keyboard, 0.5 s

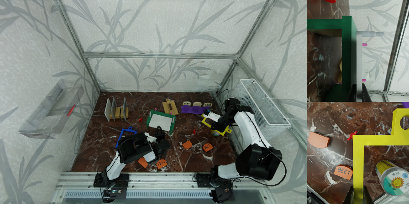R 391 719 387, -17 97 16, 67 0 74, 12. L 45 792 421, -5 9 99, 0 -100 9, 6. Camera 886, 1 77 64, 100 -1 0

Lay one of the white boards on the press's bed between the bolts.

R> x12 L> a1 f1 s1 z46
